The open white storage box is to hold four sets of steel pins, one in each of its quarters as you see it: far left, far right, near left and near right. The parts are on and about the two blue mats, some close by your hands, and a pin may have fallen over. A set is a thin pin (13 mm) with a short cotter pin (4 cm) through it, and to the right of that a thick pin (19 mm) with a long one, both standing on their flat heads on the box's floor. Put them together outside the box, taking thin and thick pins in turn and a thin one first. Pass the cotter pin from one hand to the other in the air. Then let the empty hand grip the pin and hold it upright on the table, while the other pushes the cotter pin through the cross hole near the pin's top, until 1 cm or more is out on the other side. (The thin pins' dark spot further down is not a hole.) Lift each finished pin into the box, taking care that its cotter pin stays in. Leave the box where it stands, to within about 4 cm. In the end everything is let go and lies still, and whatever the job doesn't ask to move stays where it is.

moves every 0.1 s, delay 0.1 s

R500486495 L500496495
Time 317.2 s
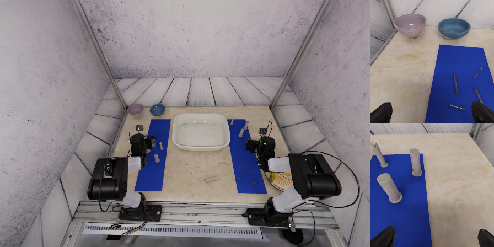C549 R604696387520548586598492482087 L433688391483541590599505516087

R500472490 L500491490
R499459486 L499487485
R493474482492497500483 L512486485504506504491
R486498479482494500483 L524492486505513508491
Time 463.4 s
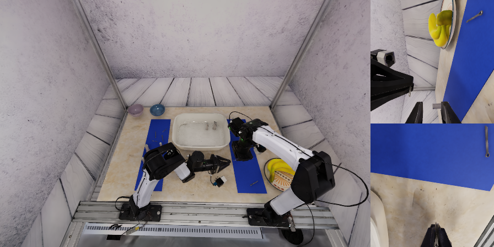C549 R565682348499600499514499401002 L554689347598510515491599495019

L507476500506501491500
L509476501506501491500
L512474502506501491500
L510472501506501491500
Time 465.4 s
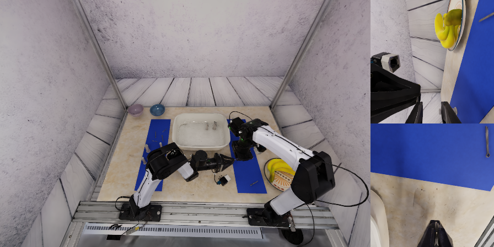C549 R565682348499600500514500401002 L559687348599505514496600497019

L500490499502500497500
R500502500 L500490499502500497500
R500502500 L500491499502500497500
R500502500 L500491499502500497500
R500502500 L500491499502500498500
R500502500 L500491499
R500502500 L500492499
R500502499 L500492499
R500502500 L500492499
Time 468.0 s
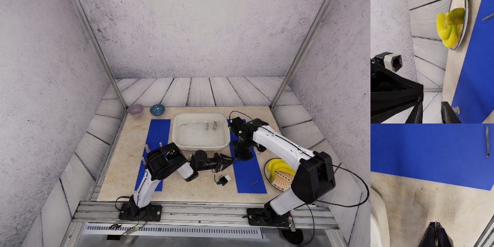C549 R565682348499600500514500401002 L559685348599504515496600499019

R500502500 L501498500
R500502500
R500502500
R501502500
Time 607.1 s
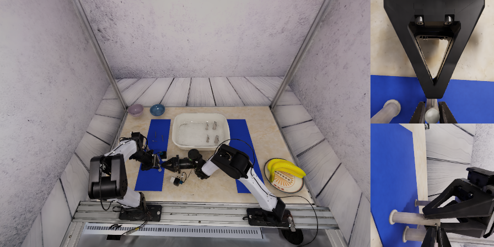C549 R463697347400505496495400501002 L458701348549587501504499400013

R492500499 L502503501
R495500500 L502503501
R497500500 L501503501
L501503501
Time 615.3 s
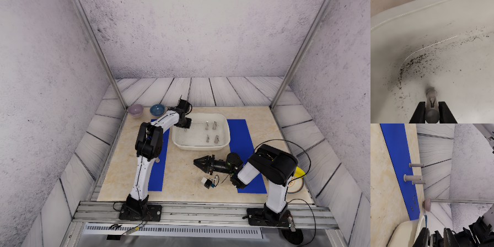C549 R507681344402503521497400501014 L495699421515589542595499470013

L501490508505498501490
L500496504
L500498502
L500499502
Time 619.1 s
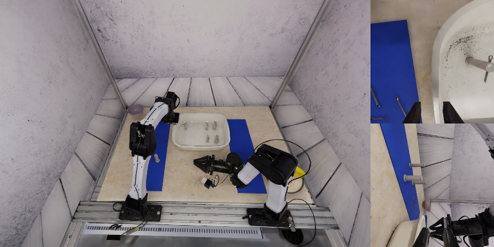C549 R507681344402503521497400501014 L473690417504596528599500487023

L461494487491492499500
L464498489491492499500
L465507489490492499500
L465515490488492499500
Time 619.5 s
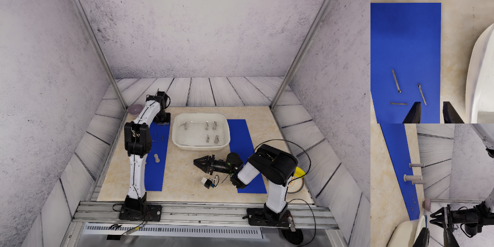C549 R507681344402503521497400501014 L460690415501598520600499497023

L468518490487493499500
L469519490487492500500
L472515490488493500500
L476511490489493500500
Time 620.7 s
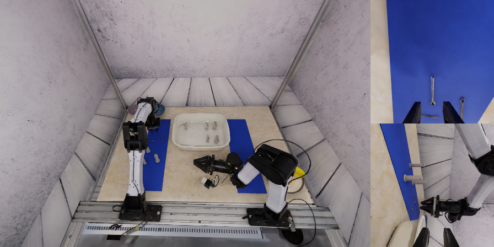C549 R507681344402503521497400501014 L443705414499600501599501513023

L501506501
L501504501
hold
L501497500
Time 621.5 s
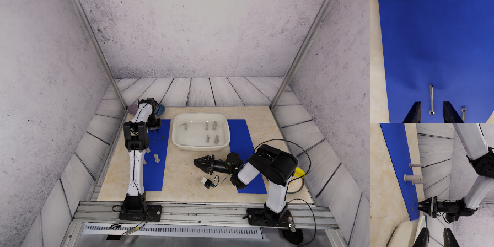C549 R507681344402503521497400501014 L443708415499600501599501513023

L500499497
L500500497
L499500498
hold
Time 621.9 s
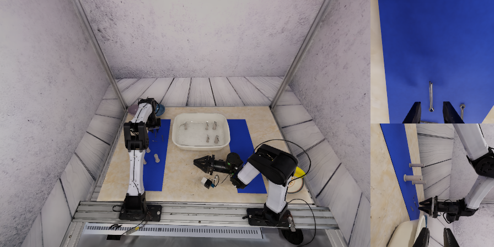C549 R507681344402503521497400501014 L443707414500600500599500513023

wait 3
L499505501
L498510502500499500500
L499513501
L499515501
L500515500
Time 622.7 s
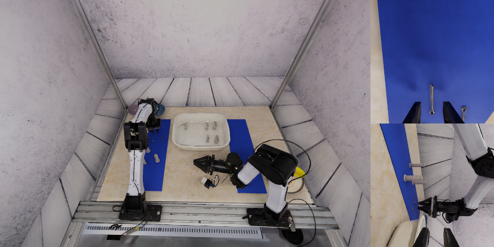C549 R507681344402503521497400501014 L443708414500600499599500513023

L500514501
L500512501
L500512500
L500511499
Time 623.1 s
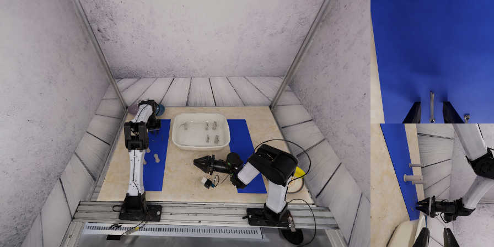C549 R507681344402503521497400501014 L443711415500600499599500513023

L500510499
L500508500500500500495
L500507500500500500495
L500507500500500501495
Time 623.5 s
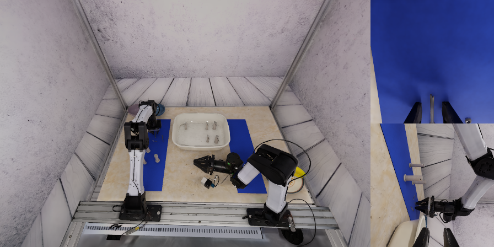C549 R507681344402503521497400501014 L443712415500600499599500514020

L500507499500500501495
L500507499500500501495
L500507498499500500495
L500507497499500500495
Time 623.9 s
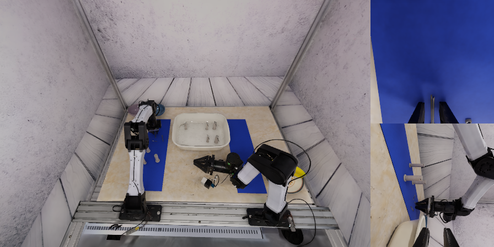C549 R507681344402503521497400501014 L443712415500600500599500514014

L500507497499500500495
L500507497498500500495
L500507497498500500495
L500507497498500500495
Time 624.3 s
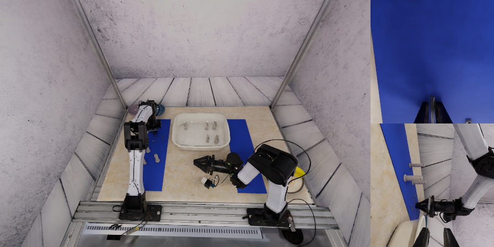C549 R507681344402503521497400501014 L443712415500600501599500514005

L500507498
L500507497
L500507497
L500507497498500500508
L500499493
L500492490
L500480486
L500467482
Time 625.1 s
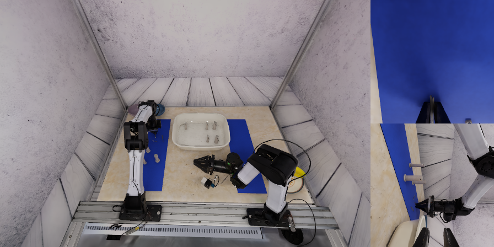C549 R507681344402503521497400501014 L443712415500600502599500514003

L508464470497493500500
L515460461498486500500
L514460470501486500500
L519457477505483500500
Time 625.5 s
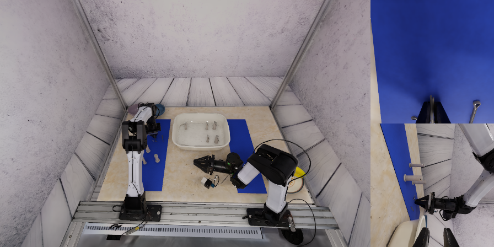C549 R507681344402503521497400501014 L444711405500600493598502521003

L522457480508480501500
L517462483507483500500
L519460483509482500500
L520461483509479500500
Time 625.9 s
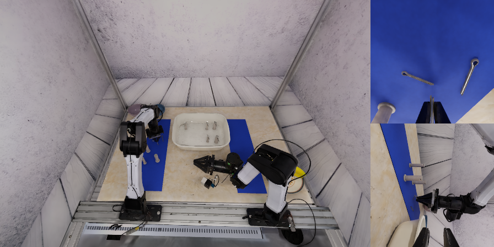C549 R507681344402503521497400501014 L449706395499600492593504536003

L517465484508482500500
L520463484508481500500
L521463481509479500500
L516467483507482500500
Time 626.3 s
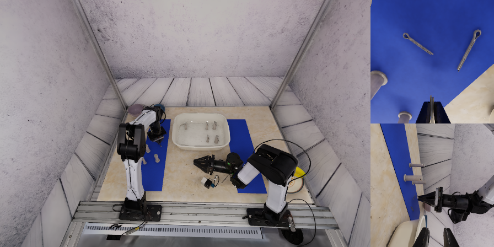C549 R507681344402503521497400501014 L454702388499600493585504552003

L518465480507481499500
L520465478507479499500
L516469479506482499500
L520467478507481499500
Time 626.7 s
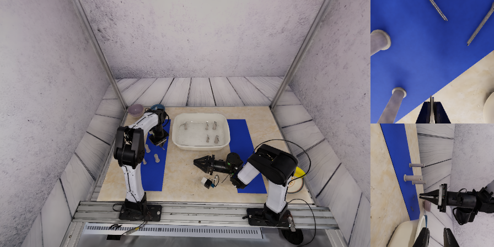C549 R507681344402503521497400501014 L460698379499600494574505567003

L520467475506478499500
L516470478505482499500
L518468476505480499500
L518468472505478499500
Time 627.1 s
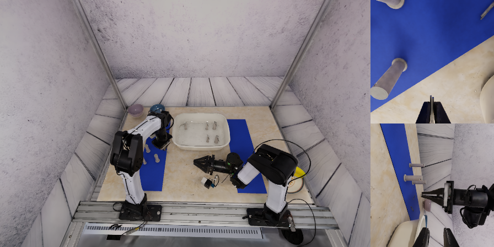C549 R507681344402503521497400501014 L465694372499600496562504579003

L514472474504482500500
L516470470504481500500
L517470468503478499500
L512474472503481500500
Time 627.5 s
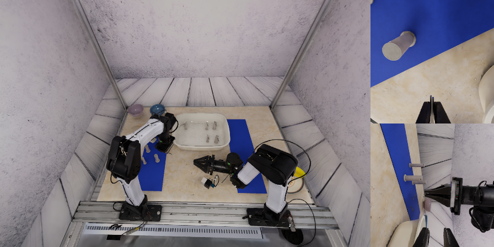C549 R507681344402503521497400501014 L471691364499600498547502588003

R486500503 L513473471503481500500
R473500505 L511474473502481499500
R467500508 L511474472502481500500
R476501506 L507476478502486499500
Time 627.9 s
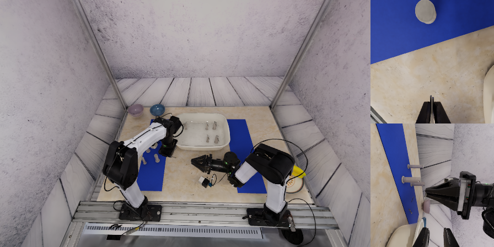C549 R503681345402502519498400500014 L476687357499600498531502595003

R482503507498503500500 L502479485502490499500
R485504507498503500500 L498483491502494499500
R483503506 L498484493502497499500
R485501506 L497484494
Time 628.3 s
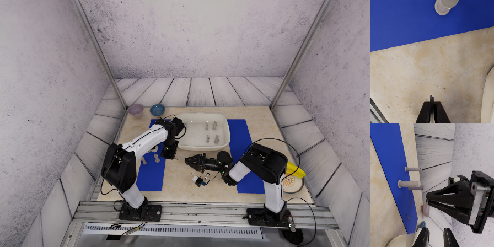C549 R496681346402502519498400500014 L478686353499600498522502597003

R487500505 L498483495
R489500505 L498485496
R490501504 L499490498
R490502504 L501494500
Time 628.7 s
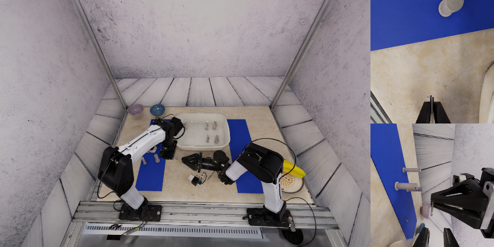C549 R492681347402502520498400500014 L477683352500600499521501598003

R490501503 L502496502
R492501503 L502497503
R495501502 L502499503
R497501502
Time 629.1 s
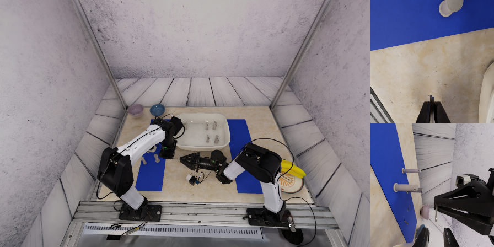C549 R490681348402502520498400500014 L477682352500600500521500598003

R498501501
R498500501
hold
hold
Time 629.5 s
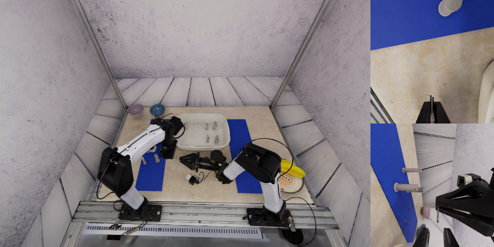C549 R489682348402502520498400501014 L477682352500600500521500598003

hold
hold
hold
hold
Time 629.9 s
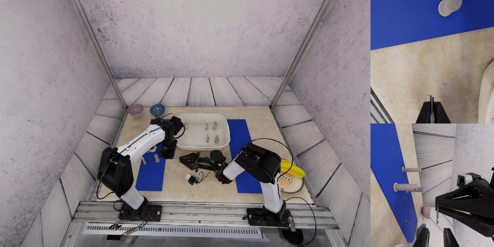C549 R489681348402502521498400501014 L477682352500600500521500598003

hold
R496500501
R493500501
R493500501
R494501501
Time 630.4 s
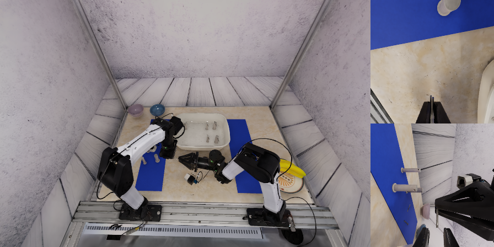C549 R488681349402502521498400501014 L477682352501600500521500598003

R494501502
R492501502
R494501502
R496501501
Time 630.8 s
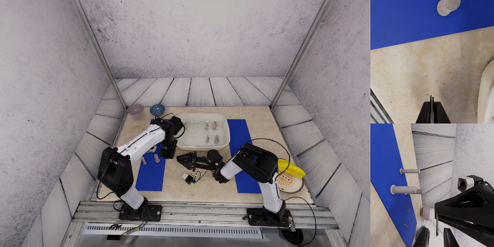C549 R485681349402502521498400501014 L477682352501600500521500598003

R497501502
R498501501500501500495
R499501501500500500495
R500501500500500500495
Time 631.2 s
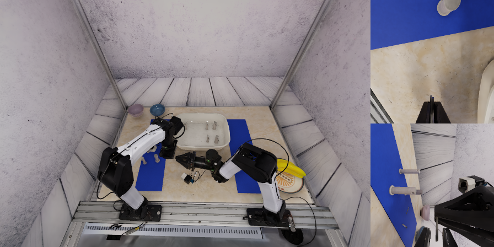C549 R484681349402502521498400501010 L477682352500600500521500598003

R500500500500500500495
R500499500500500500495
hold
hold
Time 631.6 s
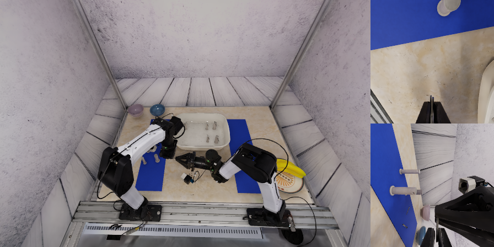C549 R484682349402502521498400501003 L477682352500600500521500598003

hold
R501500500500500500507
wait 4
L500500499500500500514
L500500499500500500512
L500500499500500500507
L499500500
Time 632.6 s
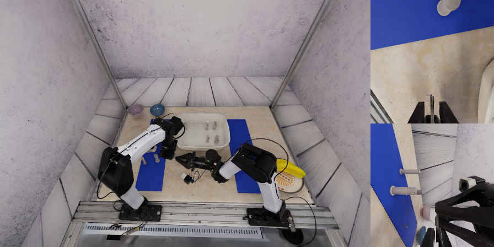C549 R484682349402502521498400501003 L478682352500600500521500598015

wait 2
L498495500
L496490500
L494483501
L493479499
L478480502501499508513
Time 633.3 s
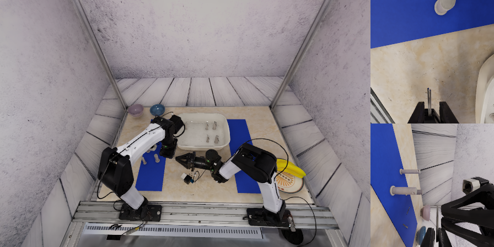C549 R484682349402502521498400501003 L478679353501600501522498598015

L463483505502498516513
L466489504501498516507
L462501508502498519513
L461512511502498521513
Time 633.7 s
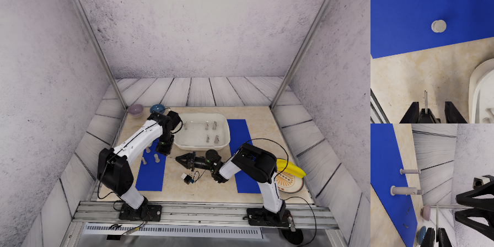C549 R484682349402503521498400502003 L472674355492600505520497598030

L464515511501498519507
L464524512501498519500
L468528514501499518500
L469530515502499518500
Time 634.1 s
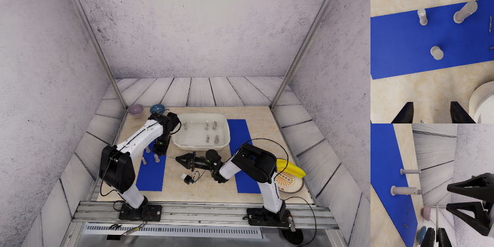C549 R484682349402503521498400502003 L463678358476597506518498598039

L477522513502500514500
L480518510502500512500
L482516508502500511500
L482518506501499511500
